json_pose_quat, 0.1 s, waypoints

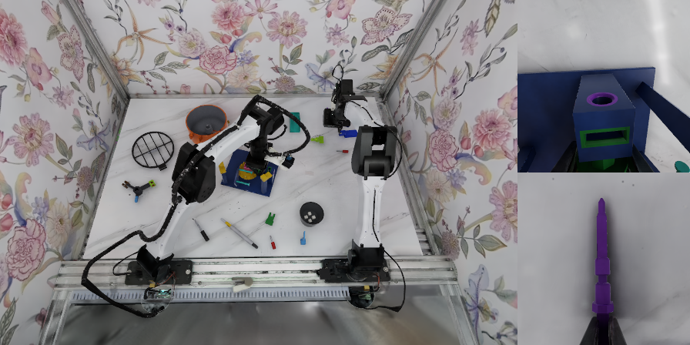R 578 -307 23, 42 1 -91, -6 -100 -4, 8. L 334 -13 72, -12 -6 -99, -94 33 10, 38. Camera -159 4 903, 50 -1 -87, -1 -100 0
{"right": {"position": [0.578, -0.307, 0.023], "rotation": [0.013, -0.976, 0.035, -0.214], "gripper": 0.008}, "left": {"position": [0.334, -0.013, 0.072], "rotation": [0.068, 0.580, -0.812, -0.011], "gripper": 0.038}}

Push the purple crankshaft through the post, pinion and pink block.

{"right": {"position": [0.530, -0.327, 0.084], "rotation": [0.011, -0.976, -0.067, -0.205], "gripper": 0.000}, "left": {"rotation": [0.066, 0.577, -0.814, -0.014], "gripper": 0.000}}
